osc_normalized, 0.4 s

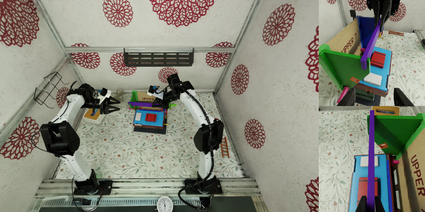R 383 -34 276, 9 76 -64, 99 -11 0, 8. L 373 179 282, 11 -95 -29, -99 -12 0, 47. Camera -130 -64 879, 64 0 -77, -1 -100 0

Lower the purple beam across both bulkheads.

[0.009, -0.001, 0.002, 0.007, 0.000, -0.002, 0.35, 0.000, 0.000, 0.000, 0.000, 0.000, 0.000, 0.00]
